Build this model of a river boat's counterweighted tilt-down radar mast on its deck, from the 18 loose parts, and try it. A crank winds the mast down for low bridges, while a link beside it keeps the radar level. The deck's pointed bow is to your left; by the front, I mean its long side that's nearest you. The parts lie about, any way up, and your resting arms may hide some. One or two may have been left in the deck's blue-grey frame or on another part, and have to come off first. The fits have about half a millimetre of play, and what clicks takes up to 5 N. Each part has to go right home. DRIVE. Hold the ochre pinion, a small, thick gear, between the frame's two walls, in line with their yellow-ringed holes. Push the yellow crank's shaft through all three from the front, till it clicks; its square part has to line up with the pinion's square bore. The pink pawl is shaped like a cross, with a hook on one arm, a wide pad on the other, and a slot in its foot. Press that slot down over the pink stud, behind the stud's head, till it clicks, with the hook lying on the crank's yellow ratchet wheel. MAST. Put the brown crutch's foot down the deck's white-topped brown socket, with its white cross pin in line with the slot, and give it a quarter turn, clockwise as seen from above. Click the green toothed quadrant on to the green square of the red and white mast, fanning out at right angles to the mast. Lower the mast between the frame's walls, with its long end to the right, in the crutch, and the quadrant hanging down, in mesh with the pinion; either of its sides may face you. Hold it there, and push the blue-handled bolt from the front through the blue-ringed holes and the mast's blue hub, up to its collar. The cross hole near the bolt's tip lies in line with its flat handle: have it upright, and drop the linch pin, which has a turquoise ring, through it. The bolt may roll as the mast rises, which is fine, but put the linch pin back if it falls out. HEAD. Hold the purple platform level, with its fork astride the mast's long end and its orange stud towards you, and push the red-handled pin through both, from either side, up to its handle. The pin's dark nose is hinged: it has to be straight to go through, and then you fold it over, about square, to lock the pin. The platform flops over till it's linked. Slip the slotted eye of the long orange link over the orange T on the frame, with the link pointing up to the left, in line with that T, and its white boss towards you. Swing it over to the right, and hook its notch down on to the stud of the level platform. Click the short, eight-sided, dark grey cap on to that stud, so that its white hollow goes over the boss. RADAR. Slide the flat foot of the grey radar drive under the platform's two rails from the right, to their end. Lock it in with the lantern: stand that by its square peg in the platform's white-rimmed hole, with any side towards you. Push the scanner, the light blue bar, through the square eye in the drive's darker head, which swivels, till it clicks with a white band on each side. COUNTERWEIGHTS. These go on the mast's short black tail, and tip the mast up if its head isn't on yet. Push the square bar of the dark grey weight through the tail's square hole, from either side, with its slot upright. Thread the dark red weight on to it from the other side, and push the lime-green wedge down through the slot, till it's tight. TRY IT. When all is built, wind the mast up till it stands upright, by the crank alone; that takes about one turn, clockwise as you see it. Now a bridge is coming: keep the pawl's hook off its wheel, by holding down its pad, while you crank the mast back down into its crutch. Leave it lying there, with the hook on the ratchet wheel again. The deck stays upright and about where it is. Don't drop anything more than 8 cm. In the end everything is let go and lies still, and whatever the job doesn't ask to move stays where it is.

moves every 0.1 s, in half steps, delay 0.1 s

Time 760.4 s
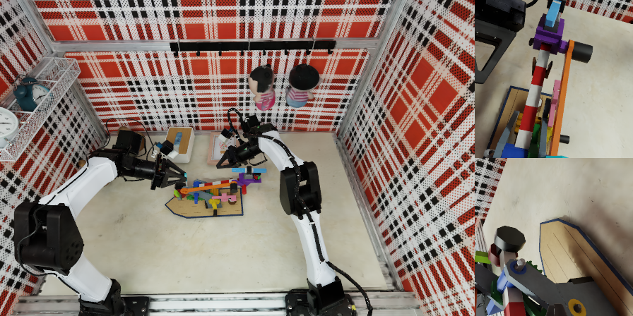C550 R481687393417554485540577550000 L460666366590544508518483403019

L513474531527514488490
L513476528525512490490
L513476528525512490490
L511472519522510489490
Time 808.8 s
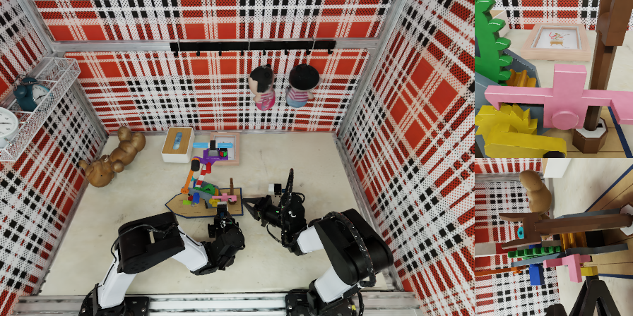C550 R504691360418521553518598488000 L488704360494516598600501506013

L498504501
L494508502
L494512502
L491514502
L491514502
L490512500
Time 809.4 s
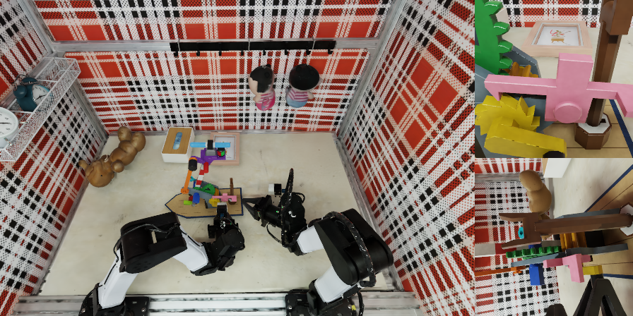C550 R504691360418521553518598488000 L488706360494517598600501506013

L490510500
L490510500
L487510500
L486512502
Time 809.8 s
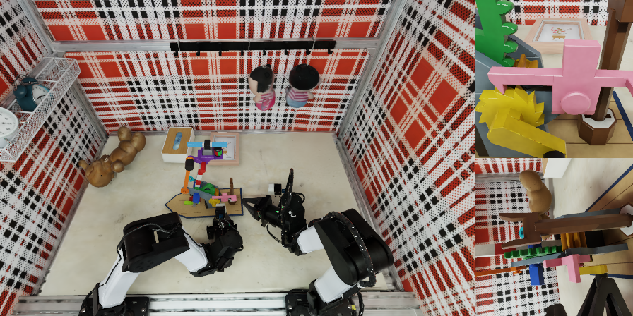C550 R504691360418521553518598488000 L487708360494517598600500506013

L484512500
L483510501
L483508501
L482508500
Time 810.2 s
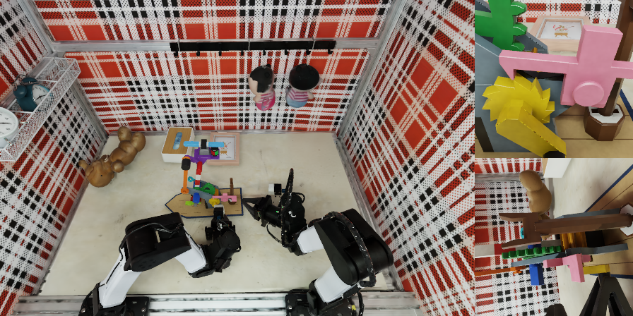C550 R504691360418521553518598488000 L485710359494517598600500506013

L482508500
L480506501
L479506499
L477504501
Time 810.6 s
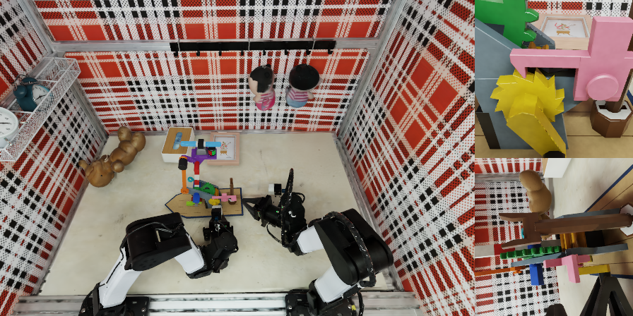C550 R504691360418521553518598488000 L484710359495517598600500505013

L477504501
L477502501
L477500501
L476500499
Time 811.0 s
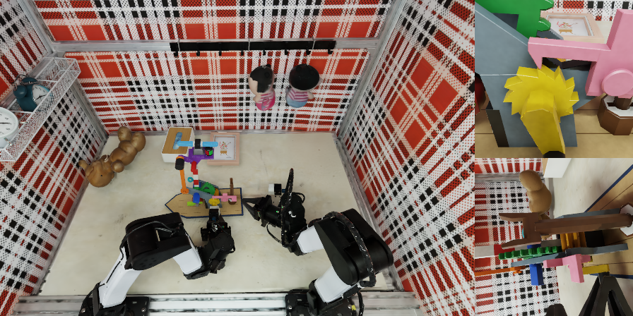C550 R504691360418521553518598488000 L482711359496517598600500505013

L480498501
L486496502
L488496502
L490496500
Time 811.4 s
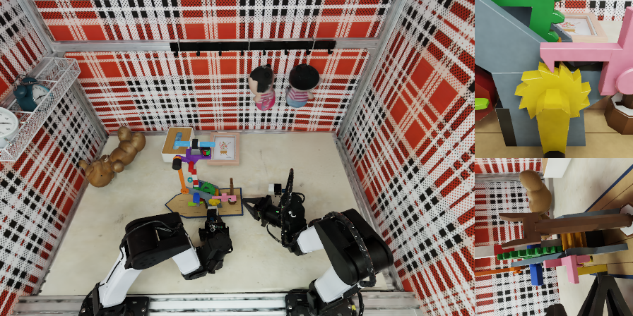C550 R504691360418521553518598488000 L481711359496517598600500505013

L490496500
L488496502
L490496500
L493496501
L496496501
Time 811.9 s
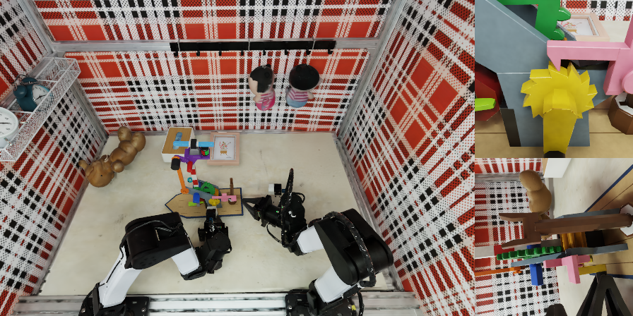C550 R504691360418521553518598488000 L480711359495517598600500505013

L496496501
L497496500
hold
hold
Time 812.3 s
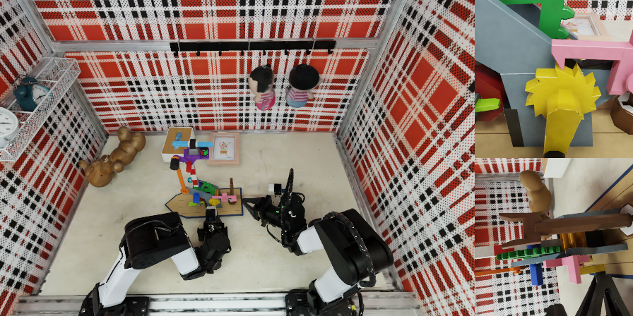C550 R504691360418521553518598488000 L479711359495517598600501505013

hold
hold
hold
R492502506
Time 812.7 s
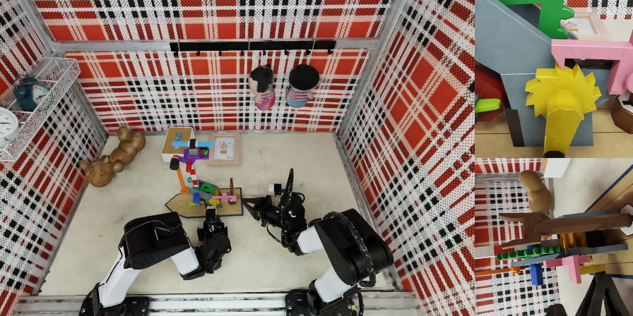C550 R504691360418521553518598488000 L479711359495517598600501505013

R483504511
R477508516
R478508524
R480502527
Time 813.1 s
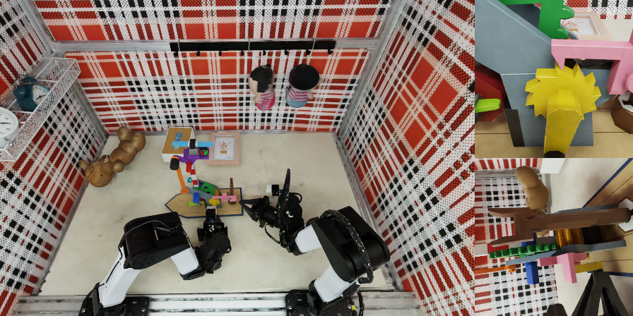C550 R501694360417523552519597487000 L479711359495517598600501505013

R483498527504504502500
R487496521505504503500
R488498520
R488500520
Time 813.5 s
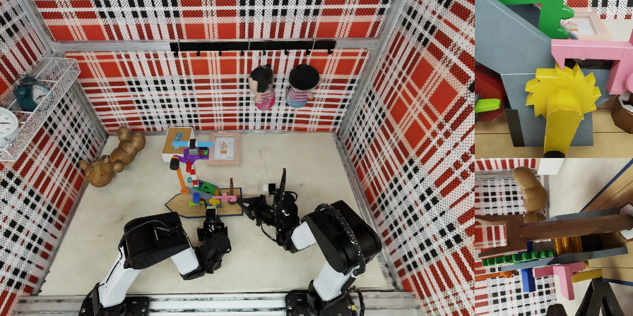C550 R500695361418523552519597488000 L479711359495517598600501505013

R487502521
R490498519
R494494515
R496492514
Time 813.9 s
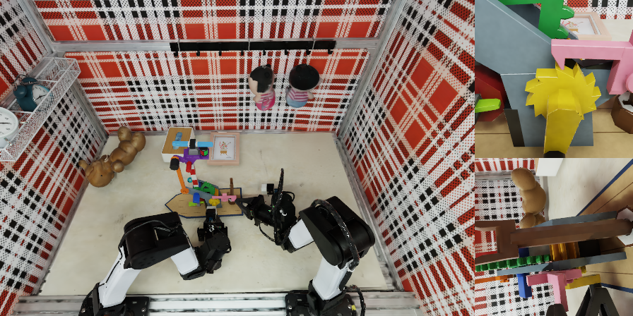C550 R499696363418522553519597488000 L479711359495517598600501505013

R496494511
R496494511
R496494511
R498496510
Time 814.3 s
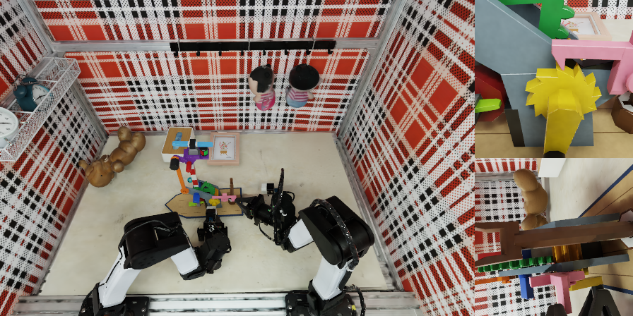C550 R498695363418522553518598488000 L479711359495517598600502505013

R498498507
hold
hold
hold
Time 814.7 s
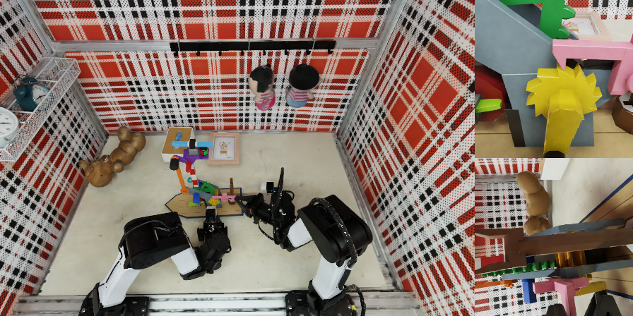C550 R498695364418521554517598489000 L479711359495517598600502505013

hold
R500504500
R500510500
R500514500
R500516500
R502514499
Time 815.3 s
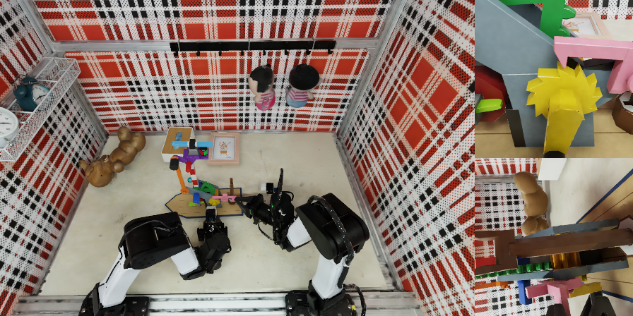C550 R498697364418521554518598488000 L479711359495517598600502505013

R502512499
R502506499
R503502497
hold
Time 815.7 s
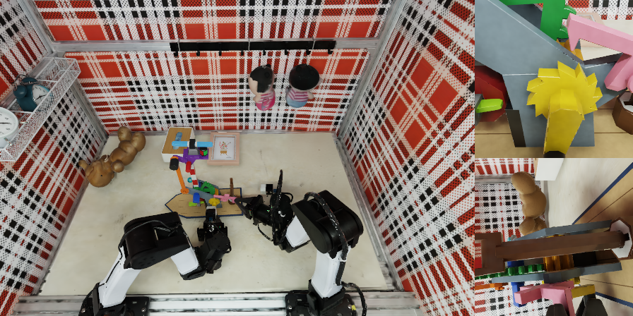C550 R498698365418521554517598489000 L479711359495517598600502505013

R503502497
R502504496
R502504496
R502504496
R502506496
R502506496
R502506496
R502504496
R503504497
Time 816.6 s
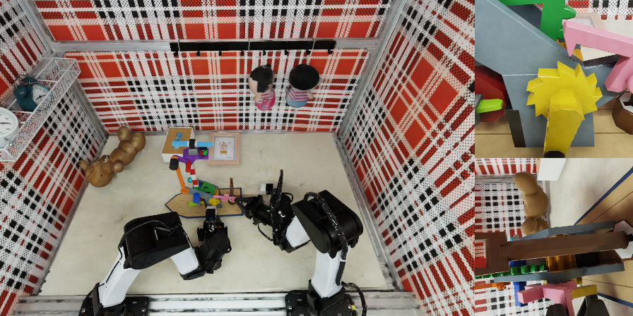C550 R498698364418520554517598489000 L479711359495517598600501505013

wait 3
L507502499
L512502498
L510502497
L512502498
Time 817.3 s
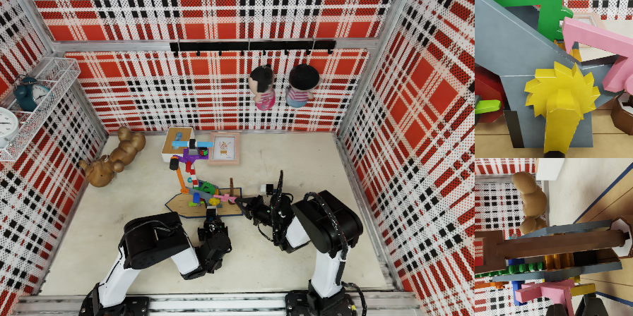C550 R498698364418521554517598489000 L480711359494517598600502505013

L514502501
L516500500
L518500500
L518498500
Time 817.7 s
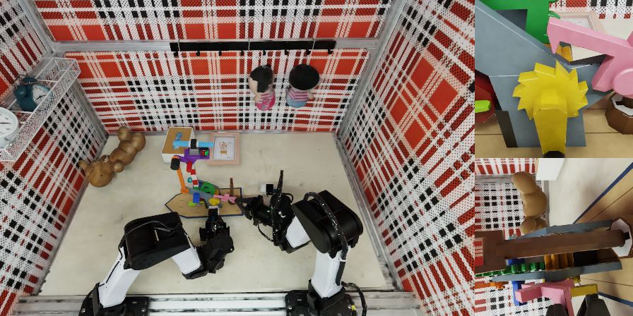C550 R498698364418521554517598489000 L481711359494517598600503505013

L521496501
L518494500
L516494500
L510496500
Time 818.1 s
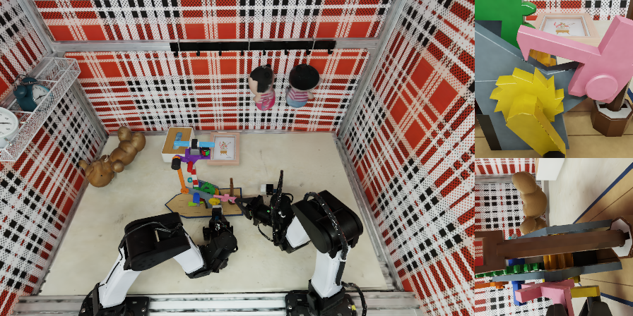C550 R498698364418521554517598489000 L485710359496517598600501504013

L504498499
L502500499
L502500499
L504498499
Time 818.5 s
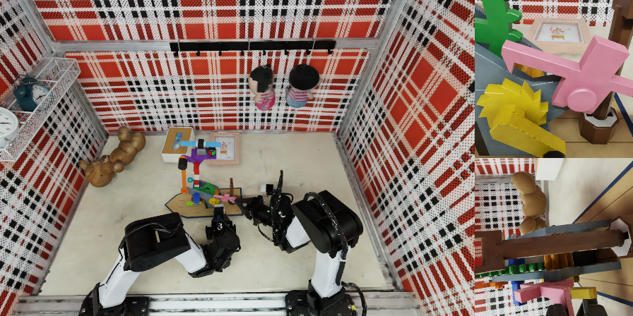C550 R498699364418521554518598489000 L487708360495516599600499505013

L504496499
L503496497
L502498499
L502498499
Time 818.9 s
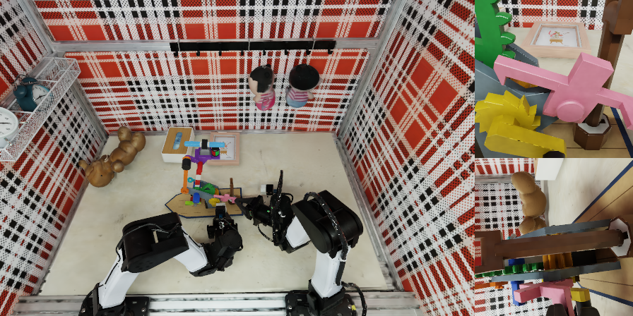C550 R498699364418521554518598489000 L488706360495516599600498505013

L502498499497500505500
L502496499
L502496499
hold
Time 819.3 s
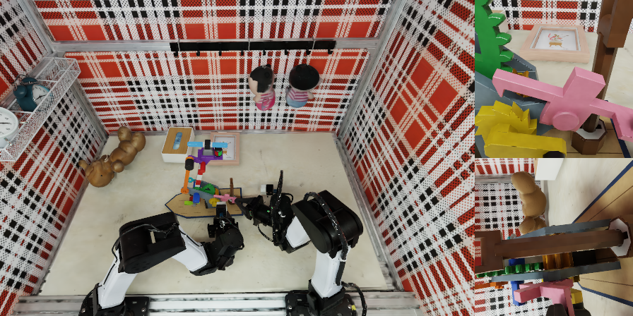C550 R498699364418521554518598489000 L489704360495516599600499506013

L500506497
L500508497
L500508497
L499508498
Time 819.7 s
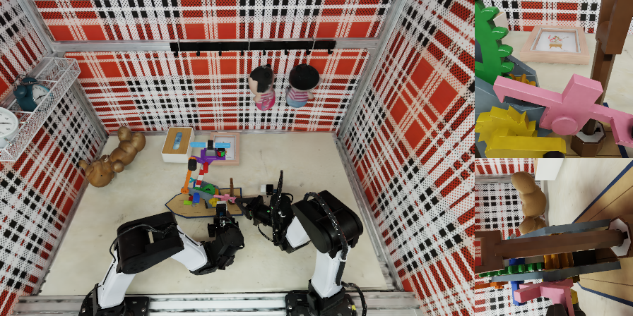C550 R498699364418521554518598489000 L489703360495516599600499506013

L499508498
L499508498
L500508497
L499508498
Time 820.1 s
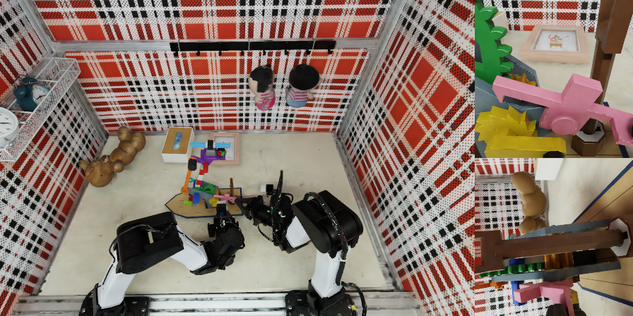C550 R498699364418521554518598489000 L489703360494516599600500506013

L499506498
L502504499
L502504499
hold
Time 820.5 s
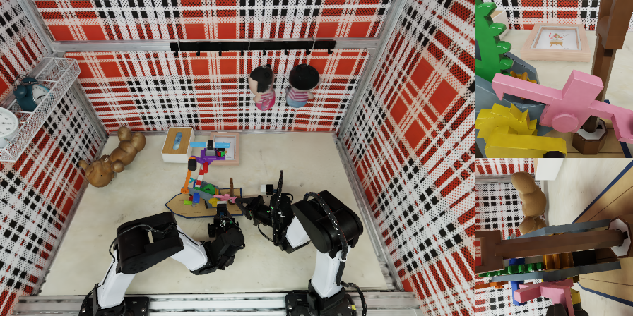C550 R498699364418521554518598489000 L488704360494517598600501506013

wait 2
L500496500
L498490501
L497490503
L497484503
L495484504
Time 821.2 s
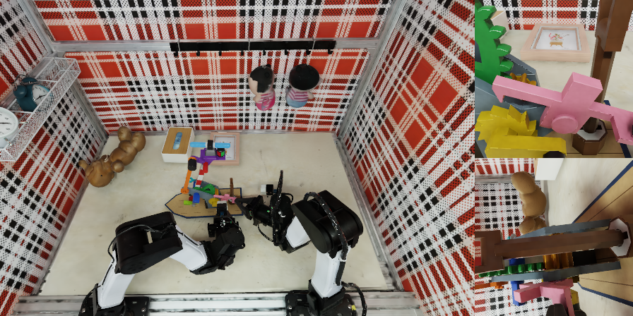C550 R498699364418521554518598489000 L488703360494517598600501506013

L494484502
L493484501
L493484501
L492482499
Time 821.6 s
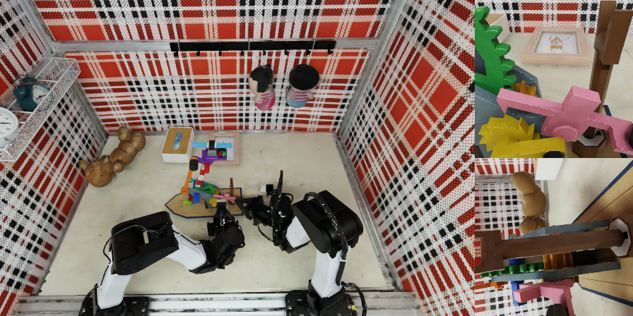C550 R498699364418521554518598489000 L488701360494517598600501506013

L490484500
L487484500
L487486500
L487488500
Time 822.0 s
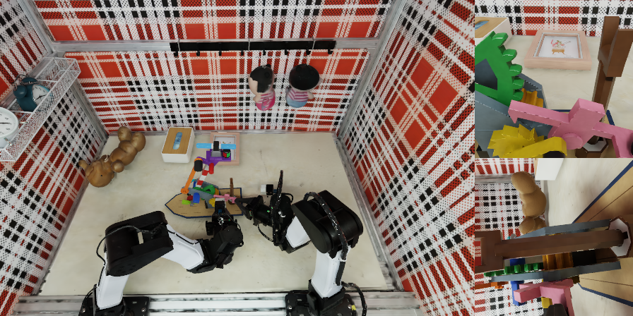C550 R498699364418521554518598489000 L487699359494517598600500506013

L487490500
L486490502
L484490500
L483490501
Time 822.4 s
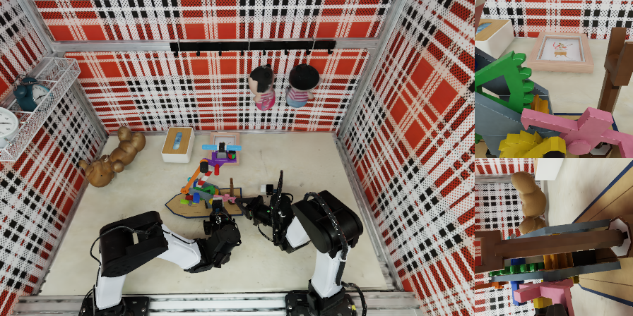C550 R498699364418521554518598489000 L485697359494517598600499506013

L483492501
L482494500
L480496501
L480496501
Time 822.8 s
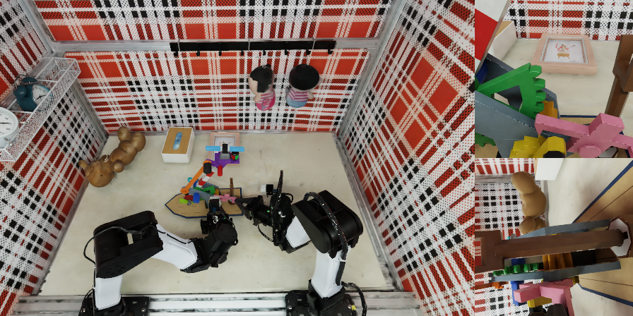C550 R498699364418521554518598489000 L483696359494517598600499506013

L486498502
L488498502
L491500502
L491500502
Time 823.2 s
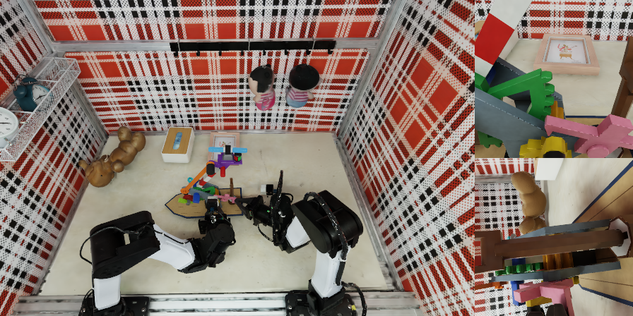C550 R498699364418521554518598489000 L482695359495517598600499506013

L494500502
L494500502
L494500502
L497500503
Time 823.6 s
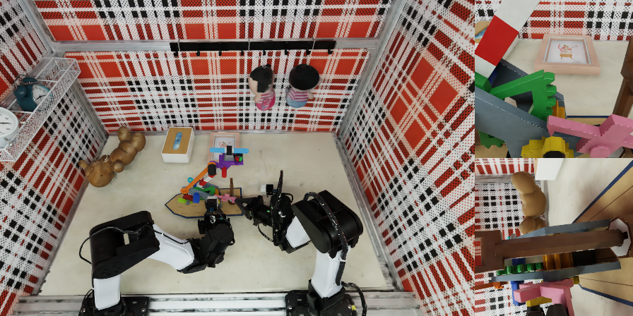C550 R498699364418521554518598489000 L482695359495517598600500505013

hold
hold
hold
hold
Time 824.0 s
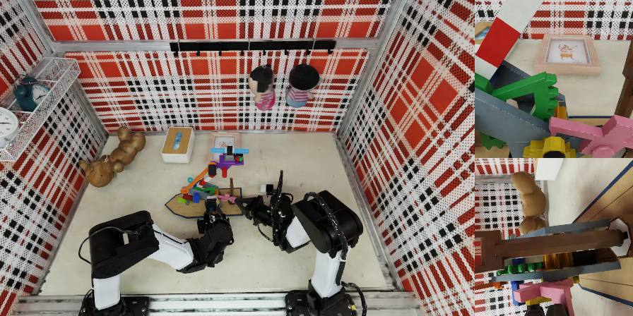C550 R498699364418521554518598489000 L481695359495517598600501505013

hold
L494500499
L489500499
L486500499
L484500500
L486502499
L486504499
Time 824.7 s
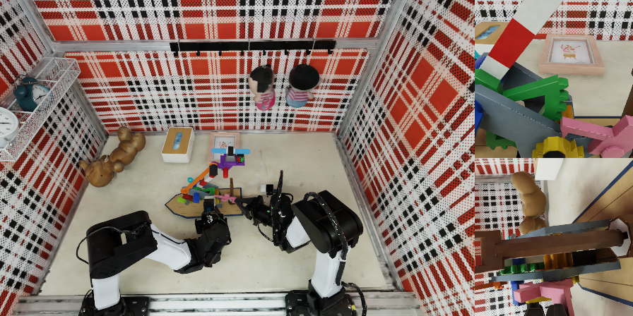C550 R498699364418521554518598489000 L479695359495517598600500505013

L486504499
L487506500
L489506499
L489508499
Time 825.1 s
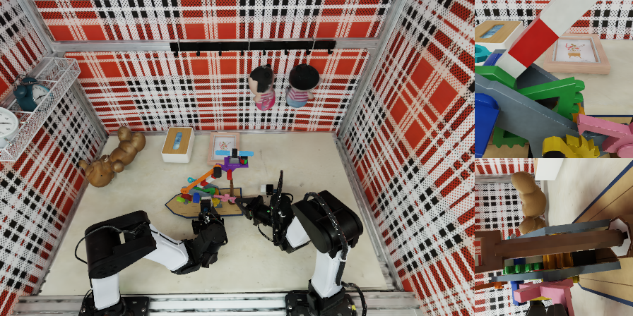C550 R498699364418521554518598489000 L477696359495517598600501505013

L490508498
L490510498
L492510499
L490512500
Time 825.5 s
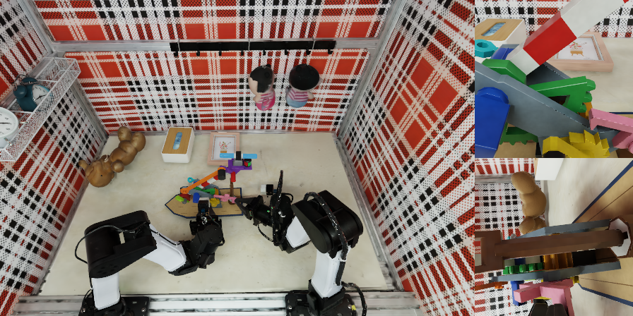C550 R498699364418521554518598489000 L475697359496517598600500504013

L489516499
L487518500
L487522500501496504500
L487524500501494504500
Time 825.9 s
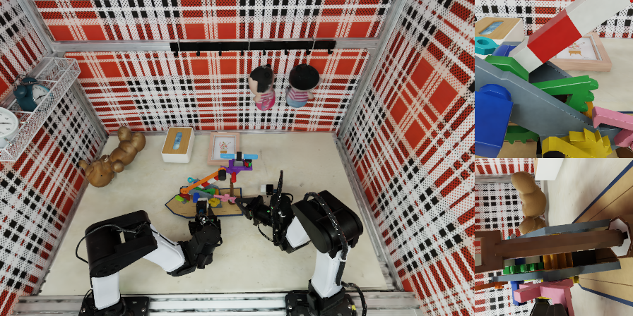C550 R498699364418521554518598489000 L475698359497517599600499503013

L489526499501494504500
L489528499
L490528498
L492530499
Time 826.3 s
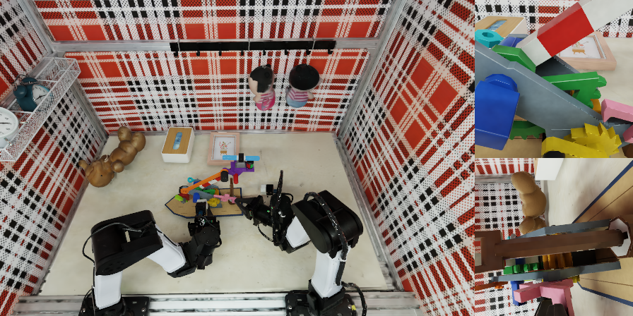C550 R498699364418521554518598489000 L473700359495516599600499505013

L494524499
L496520498
L497516500
L499514498
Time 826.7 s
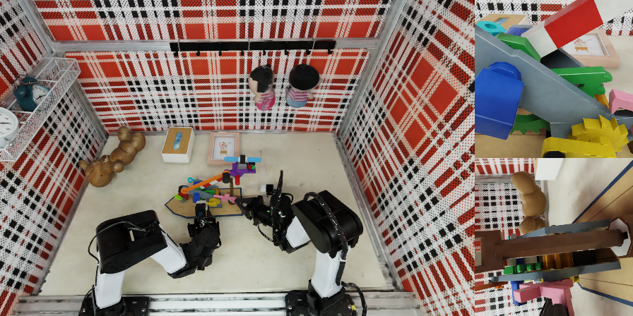C550 R498699364418521554518598489000 L473701359495516599600499505013

L497514500
L499514498
L499512498
L499508498
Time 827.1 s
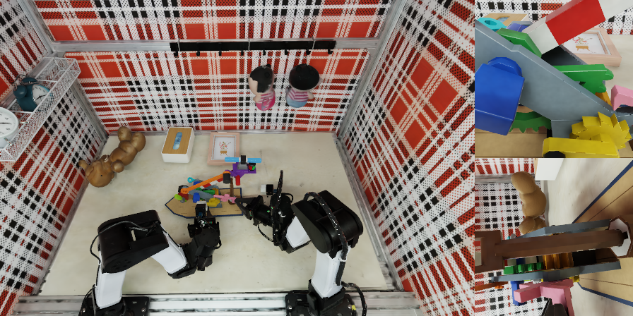C550 R498699364418521554518598489000 L473703359494516598600500506013

hold
hold
hold
L500504500
L500510500
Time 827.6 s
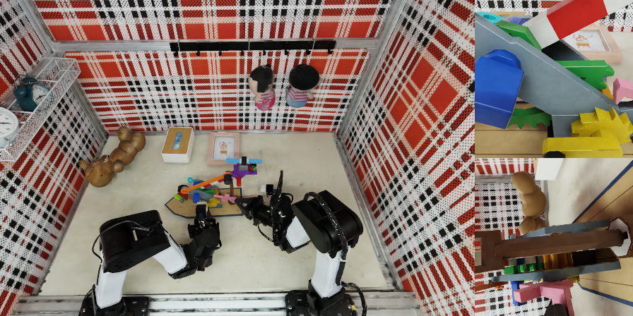C550 R498699364418521554518598489000 L473703359494516598600501506013

L503514500
L506514498499502498500
L507512499
L507510499
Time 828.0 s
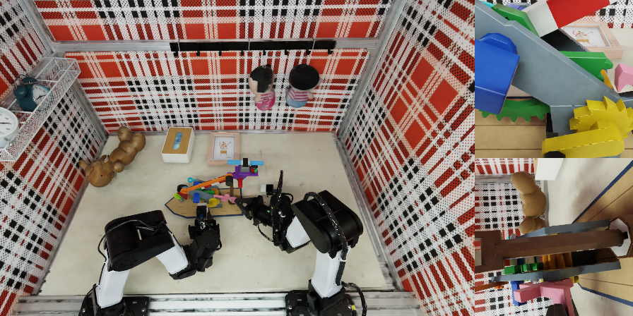C550 R498699364418521554518598489000 L473705359495517598600501505013

L510514500
L512514498
L512514498
L512512498
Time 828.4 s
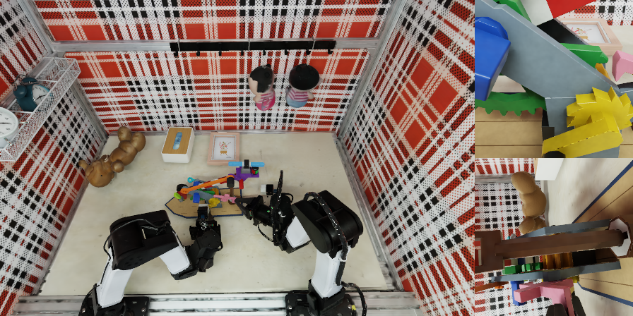C550 R498699364418521554518598489000 L474707359495517598600501505013

L513512500
L513510500
L513510500
L513508500
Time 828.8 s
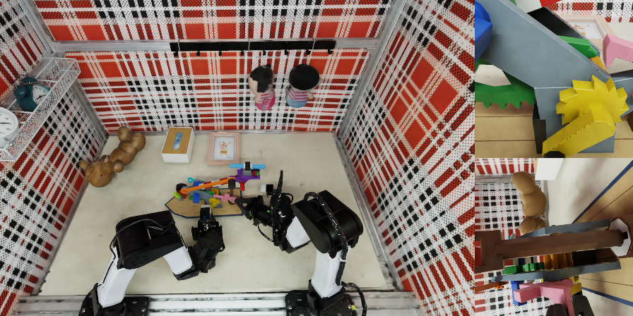C550 R498699364418521554518598489000 L475709359495517598600502505013

L516508500
L516508500
L518506500
L518506500
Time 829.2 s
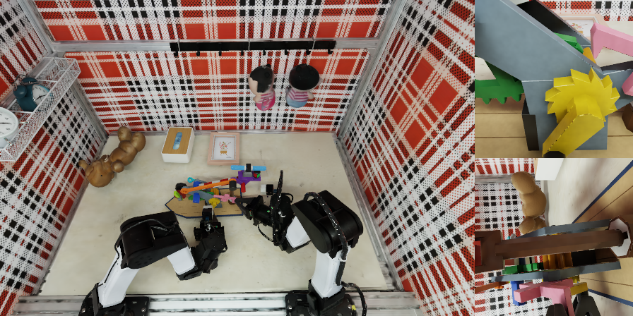C550 R498699364418521554518598489000 L477710359495517598600501505013

L518504500
L518504500
L518502500
L521502501
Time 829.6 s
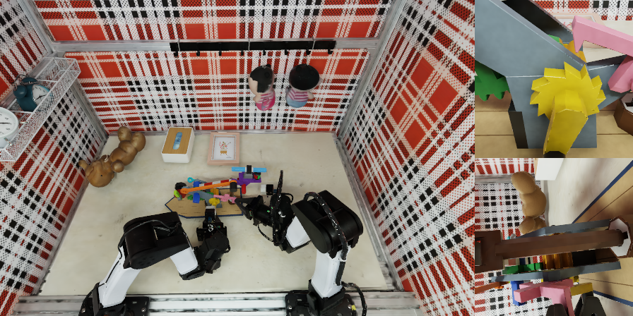C550 R498699364418521554518598489000 L479711359495517598600501505013

L516500500
L510500500
L506500501
L504500499
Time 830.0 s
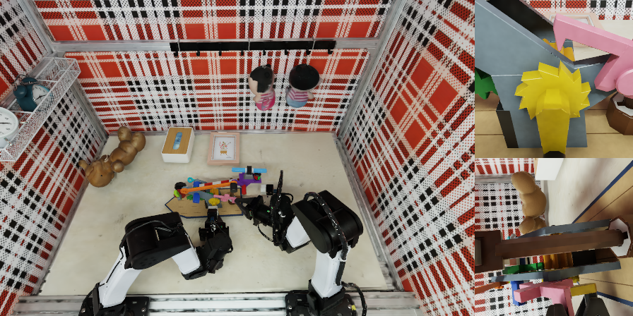C550 R498699364418521554518598489000 L480711359495517598600501505013

L504500499
L506500498
L504500499
hold
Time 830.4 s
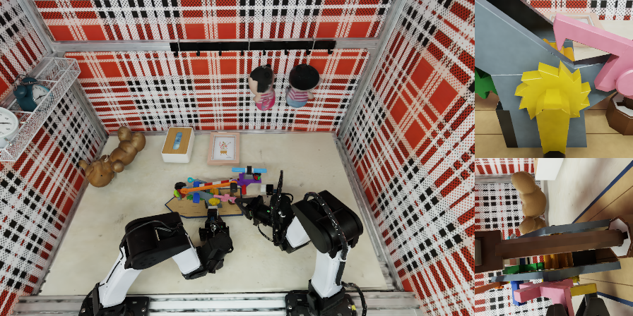C550 R498699364418521554518598489000 L481711359495517598600501505013

hold
hold
hold
R499496498 L500500500501500502514
